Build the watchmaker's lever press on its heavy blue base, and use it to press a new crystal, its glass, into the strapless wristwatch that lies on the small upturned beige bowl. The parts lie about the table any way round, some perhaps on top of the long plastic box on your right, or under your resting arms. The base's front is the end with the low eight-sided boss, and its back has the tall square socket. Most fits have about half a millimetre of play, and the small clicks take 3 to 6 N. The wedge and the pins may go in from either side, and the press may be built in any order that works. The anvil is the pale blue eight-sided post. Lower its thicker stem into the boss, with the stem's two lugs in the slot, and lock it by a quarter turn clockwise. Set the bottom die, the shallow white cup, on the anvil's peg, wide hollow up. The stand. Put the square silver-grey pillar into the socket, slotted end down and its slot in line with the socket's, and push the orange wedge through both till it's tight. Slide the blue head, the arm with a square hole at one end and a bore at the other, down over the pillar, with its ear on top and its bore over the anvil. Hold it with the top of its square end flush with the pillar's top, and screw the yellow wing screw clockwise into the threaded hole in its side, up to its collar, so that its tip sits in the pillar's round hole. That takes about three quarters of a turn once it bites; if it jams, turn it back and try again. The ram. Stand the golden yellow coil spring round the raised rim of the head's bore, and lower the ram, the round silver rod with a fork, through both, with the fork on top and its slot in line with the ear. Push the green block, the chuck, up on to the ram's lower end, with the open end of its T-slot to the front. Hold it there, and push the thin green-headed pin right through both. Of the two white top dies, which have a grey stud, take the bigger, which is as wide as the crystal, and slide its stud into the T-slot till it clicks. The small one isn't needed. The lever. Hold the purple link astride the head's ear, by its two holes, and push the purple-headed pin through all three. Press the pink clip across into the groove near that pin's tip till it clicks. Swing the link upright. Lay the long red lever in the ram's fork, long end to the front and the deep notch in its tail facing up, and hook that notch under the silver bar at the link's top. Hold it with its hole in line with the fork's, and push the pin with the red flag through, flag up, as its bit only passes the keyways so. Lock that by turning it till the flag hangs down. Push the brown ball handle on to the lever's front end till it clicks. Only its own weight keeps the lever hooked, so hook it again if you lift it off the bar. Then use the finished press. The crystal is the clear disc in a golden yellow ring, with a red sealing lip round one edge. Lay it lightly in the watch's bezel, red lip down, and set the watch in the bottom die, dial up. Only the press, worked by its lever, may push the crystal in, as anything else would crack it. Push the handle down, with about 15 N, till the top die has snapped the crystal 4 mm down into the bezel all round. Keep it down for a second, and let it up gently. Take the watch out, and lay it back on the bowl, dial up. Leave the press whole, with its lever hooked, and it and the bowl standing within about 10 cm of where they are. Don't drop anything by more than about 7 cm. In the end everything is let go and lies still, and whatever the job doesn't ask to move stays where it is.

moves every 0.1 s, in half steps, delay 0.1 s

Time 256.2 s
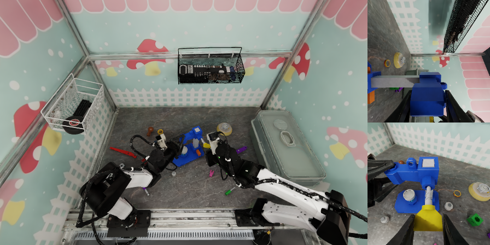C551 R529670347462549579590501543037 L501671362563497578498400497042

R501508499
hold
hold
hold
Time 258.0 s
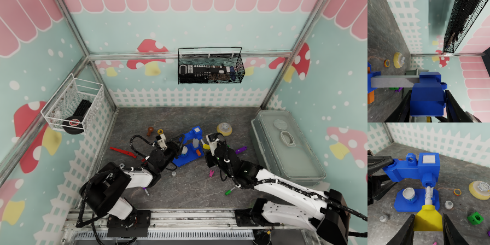C551 R529671346463549579591500542037 L501671362563497578498400497042

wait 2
R500500503503500500490
R499500504
R499500504
hold
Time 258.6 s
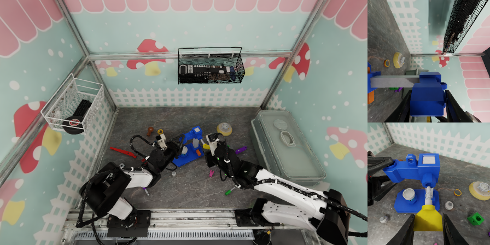C551 R528671347463548579591500542037 L501671362563497578498400497042

hold
hold
R499500504
R496500507
R495500509
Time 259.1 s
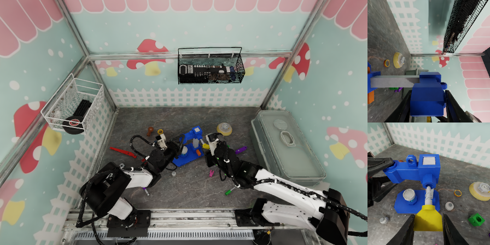C551 R528671347463548579591501542037 L501671362563497578498400497042

R495496509
R493492510
R492490512
R492490514
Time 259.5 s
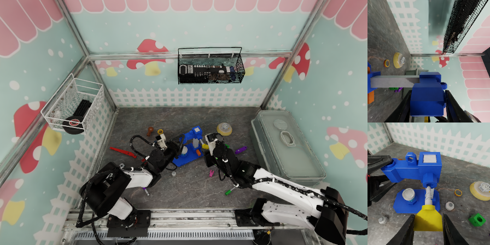C551 R527672347463549579591500542037 L501671362563497578498400498042

R490490516
R491488519
R491488519
R489488520 L503502497
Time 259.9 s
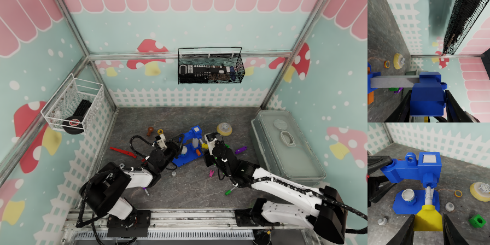C551 R527672348464549579591499542037 L500671363562497579497400498042

R489490520 L504502496
R492492514 L504500496
R493492513 L503500497
R495492509
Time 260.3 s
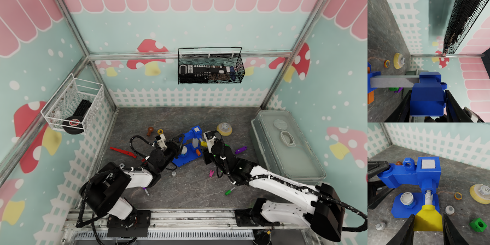C551 R526672351464548580591500541037 L501671363562497578498400498042

R495492509
R494492506
R494492506
R496492507
R496492507
R496492507
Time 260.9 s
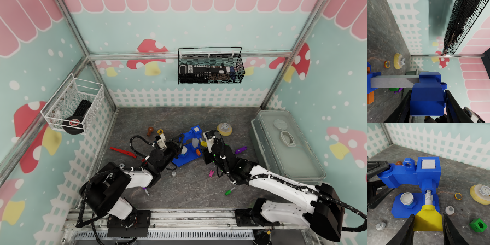C551 R526672351464548580591499542037 L500671363562497578498400498042

R494494506
R494494506
R494494506
R494494506
R494494506
R494494506
R500496500500498500490
R505500491
R508500486
R511502483
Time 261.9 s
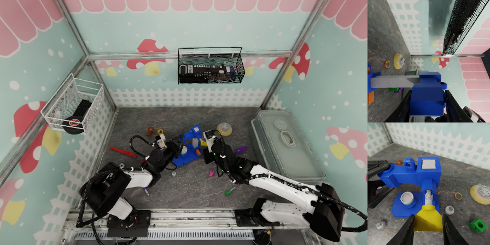C551 R526672351463549579591499542037 L500671363562497578498400498042

R509502481
R511502480
R511502477
R514502474
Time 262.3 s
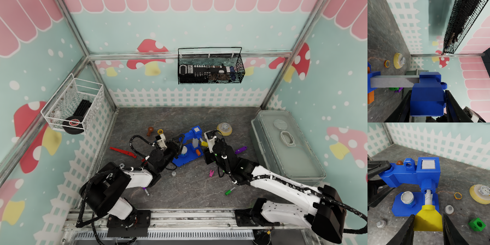C551 R527671350463548579590499543037 L501671363562497578498400497042

R514500474
R511502477
R510502484
R508504488
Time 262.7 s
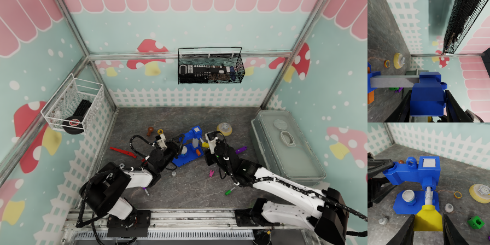C551 R528671348462548579590500544037 L501671363562497578498400497042

R508504488
R508504488
R508504488
R508504491
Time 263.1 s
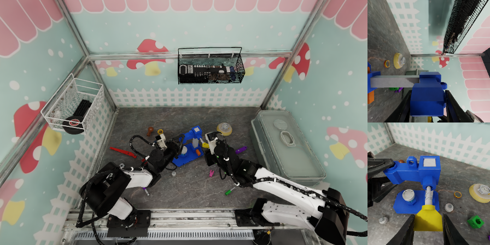C551 R528670348462548579590499544037 L501671363562497578498400497042

R507506496
R504504498
hold
hold
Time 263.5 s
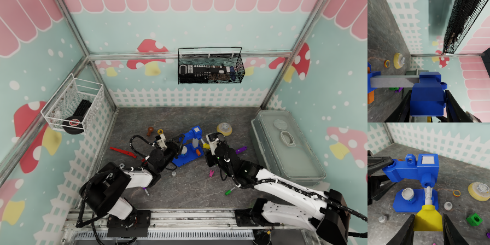C551 R529671347463549579590499543037 L501671363562497578498400497042

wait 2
R496500499
R496498499500498503490
R496500499
hold
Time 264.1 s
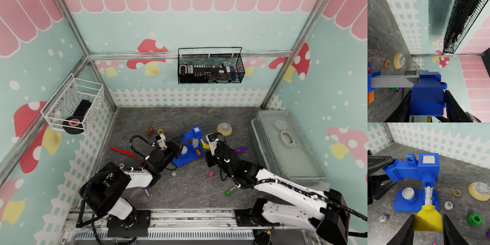C551 R529671347463549579590499543037 L501671363562497578498400497042

R496498502
R496494502
R496494502
R496494502
R496494502
R496494502
R496494502
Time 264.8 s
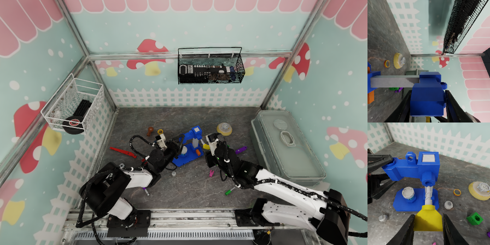C551 R529672347463549579590499543037 L501671363562497578498400497042

R496496502
R497496500
hold
hold
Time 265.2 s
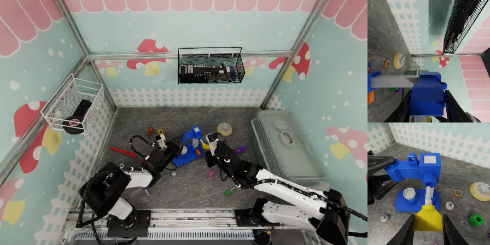C551 R528671347462549579590500544037 L501671363562497578498400497042

hold
R500498503
R499498507503502500490
R499498507
R499498504
R502502504
R502504504
R502504504
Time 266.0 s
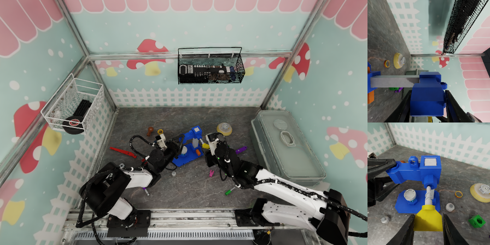C551 R528670347461547579590501544037 L501671363562497578498400498042

R500504503
R503504503
R503502503
hold
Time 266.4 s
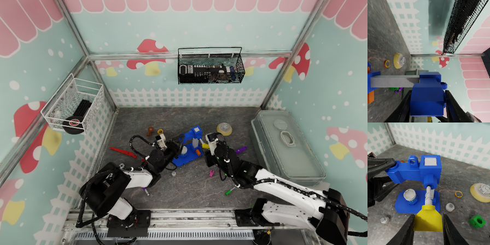C551 R527671347462548579590500544037 L501671363562497578498400498042

hold
R500500503
R497500506
R496498507
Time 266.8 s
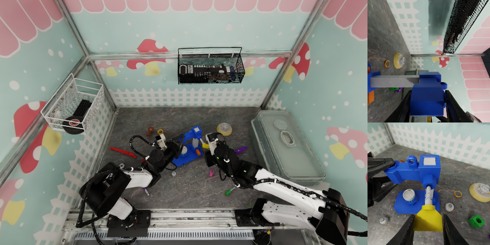C551 R528671347462548579590500543037 L501671363562497578498400498042

R493496510
R495490511
R493488513
R493484516
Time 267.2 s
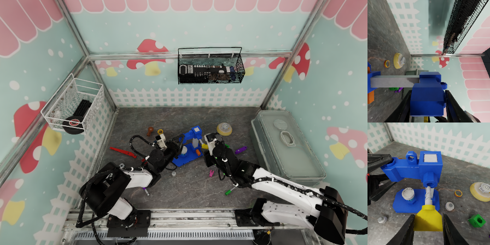C551 R527673348463549579590499543037 L501671363562497578498400498042

R493484516
R492484517
R492484520
R491484521
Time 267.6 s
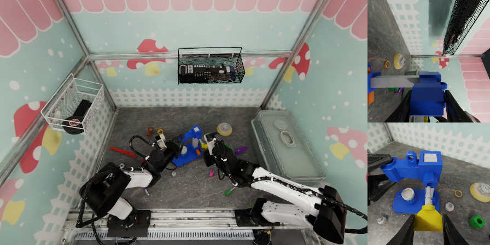C551 R527673348463550579590498543037 L500671363562497579498400498042

R491484524 L504500498
R491484524 L506500497
R491484524503500506490 L507500496
R492482523503500506490 L508500494501506501490
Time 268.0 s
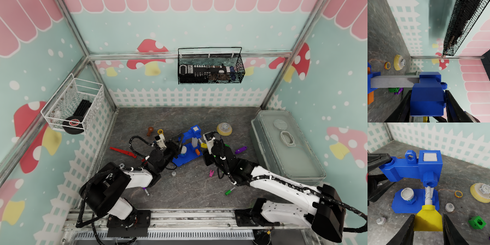C551 R526673349463550578590498544037 L500671363560497580497400498042

R492482523503500506490 L508500494501506501490
R493482521503500508490 L510500493501508501490
R493482519503502508490 L510500493501508501490
R493482519504502507490 L510500493501508501490
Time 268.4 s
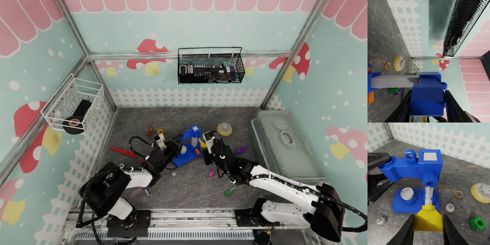C551 R526673350463551578590498544037 L499671364560497580497400498042

R493480519504502507490 L510500493501508501490
R493480519504502507490 L510500493501508501490
R493482519504502507490 L510500493501508501490
R493482519504502507490 L510500493501506501490
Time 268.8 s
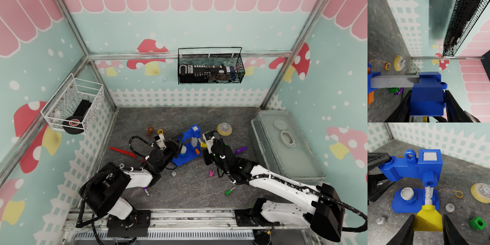C551 R526673350463551578590498544037 L499671364560497580497400498042

R493480519504502507490 L510500493501506501490
R493480519504502507490 L510500493501506501490
R493482519504502507490 L510500493501506501490
R493480519504502507490 L508500494501506501490
R497484511504498507490 L508500494501506501490
R499486507503496506490 L508500494501506501490
R500488503503494506490 L508500494
R501488501503494506490 L508500494
R506486500503494506490 L507500496
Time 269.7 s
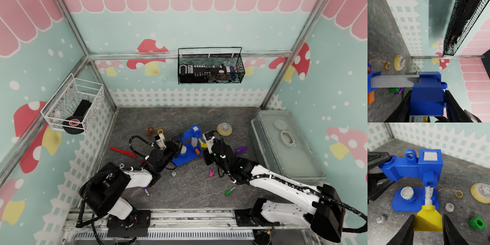C551 R526673350463552577589497545037 L499671363561497580498400498042

R507484498504496507490 L506500497
R510484496504498507490 L504500498
R507482498504498507490
R506484500504498507490
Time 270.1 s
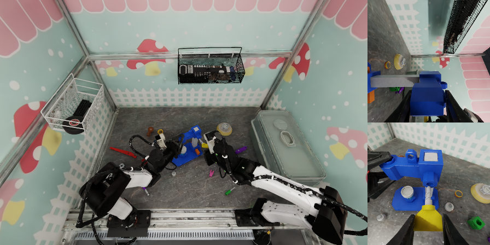C551 R527673349461551577589498546037 L500671363562497578499400497042

R503490500
R501494499 L497502503
R501498496 L494502506497494497490
R501498496 L494502506499494499490
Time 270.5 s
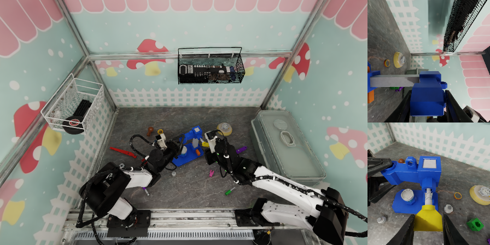C551 R528671350461549578589498546037 L501671362564497577499400497042

R501500496 L494502506499494499490
L494502506499494499490
L494502506
L494500506
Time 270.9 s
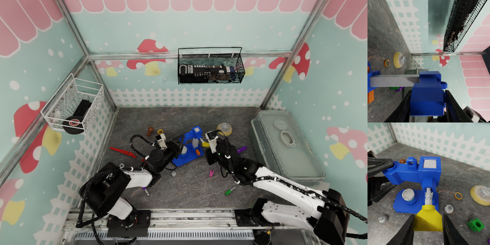C551 R528671349459549577588499547037 L501671362564497577499400497042

L494502506
L494502506
L494502506
L494502506
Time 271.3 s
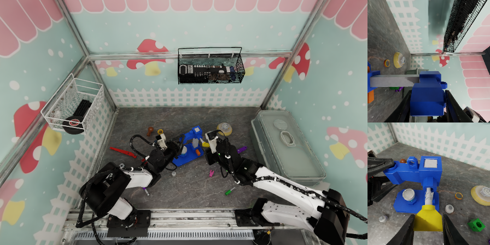C551 R528671349459549577588499547037 L501671362563497577499400497042

L496500504
L496502504
L494500506
L496500504
L496500504
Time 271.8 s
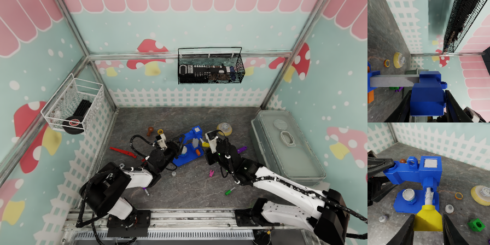C551 R528671349459549577588499547037 L501671362563497577499400497042

R504500496500504500490 L496500504
R510502493501506501490 L496500504
R510502493501506501490 L496500504
R507502496 L496500504
L496500504
L496500504
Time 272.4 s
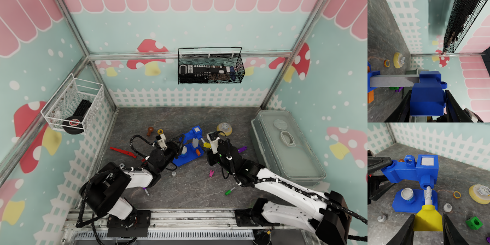C551 R529671348460548578589499546037 L501671362563497578498400497042

L497500503
L497500503
L497500503
hold
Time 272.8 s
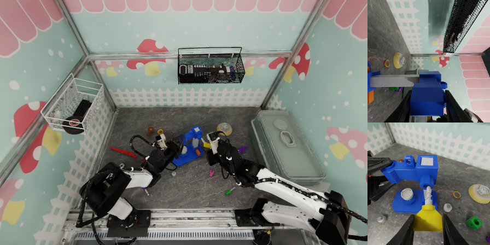C551 R529671348461548578589499545037 L501671362563497578498400497042

hold
hold
hold
hold
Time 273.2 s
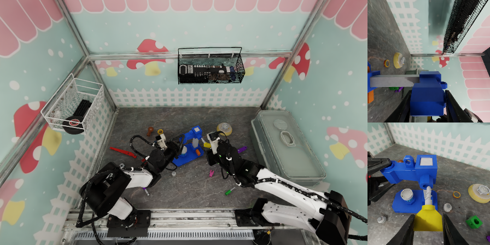C551 R529671348461548579590500544037 L501671362563497578498400497042

R496500499
R493502496
R494502497
hold
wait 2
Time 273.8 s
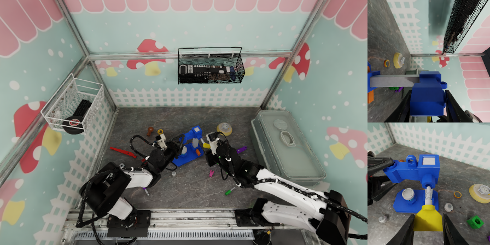C551 R529671348461548579589499545037 L501671362563497578498400497042

R499500504
R496500507
R495498509
R493492510
R492486512
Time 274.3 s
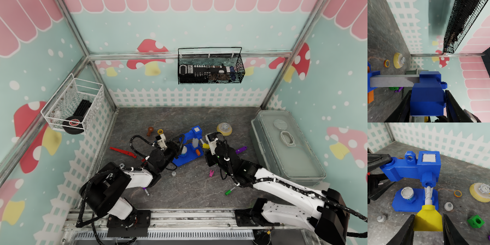C551 R528673348462550578589499545037 L501671362563497578498400497042

R492482512
R490480513
R490478516504498504490
R489478517503498506490
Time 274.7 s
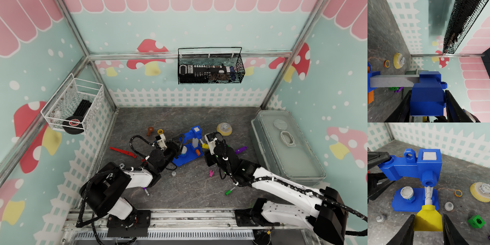C551 R528674348462550578589498545037 L501671363562497578498400498042

R489478520503498506490
R488476522503498506490
R488476522503498506490 L501500496
R488476522506498506490 L503500494
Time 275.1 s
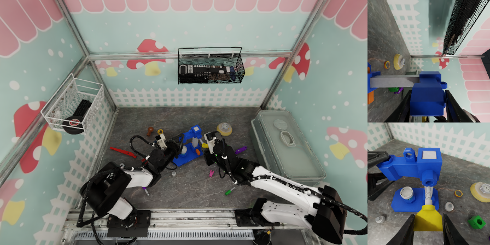C551 R527674349463551577590498544037 L500671363561497579498400498042

R486476523506498506490 L503500494
R488476522506498506490 L504500493
R488476522506498506490 L504500493
R489474520507498507490 L505500491
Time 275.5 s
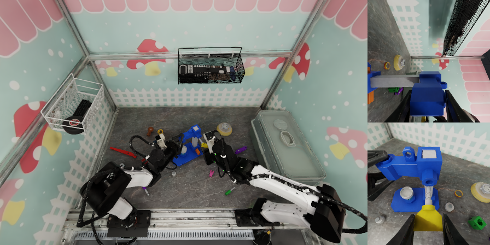C551 R527674350463552577590498545037 L500671364561497580497400498042

R491474519507498507490 L505500491
R491474519507498507490 L505500491
R491474519507498507490 L505500491
R491474519507498507490 L505500491
R491474519507498507490 L505500491
R491474519507498507490 L504500493
R491474519507498507490 L504500493
R491474519507498507490 L504500493
R491474519507498507490 L504500493
R491474519507498507490 L504500493
R493478513506498506490 L504500493
R496482507504496504490 L504500493
R499486501504496504490 L504500493
R499486501504496504490 L504500493
R501482501506496506490 L503500494
R504480501506496506490 L504502496
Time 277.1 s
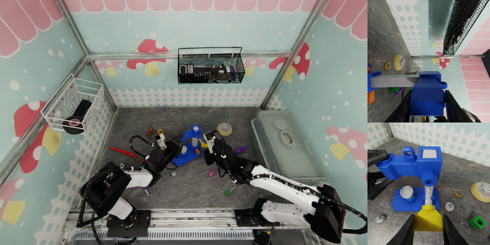C551 R527674350462552577589498545037 L500671363561497579498400497042

R504478498506496506490 L503502497
R506476494506498506490
R504476496507498504490
R503480497507498504490
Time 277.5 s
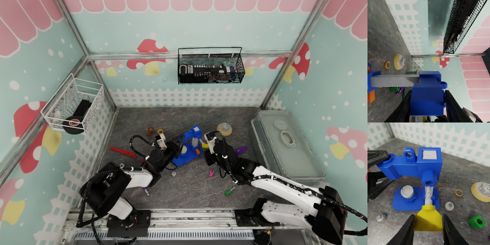C551 R528674349462552576589499546037 L500671363562497578499400496042

R501486499506498503490
R500488500
R500488500
R500488500
R501490501
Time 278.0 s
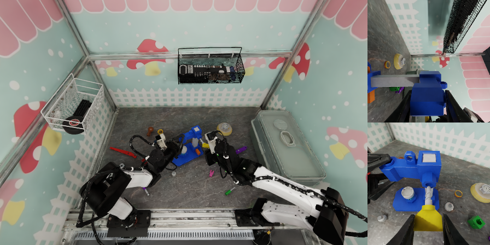C551 R528672349461550577589499546037 L501671363562497578499400496042

R501496499
L497500503
L497500503
L497500503
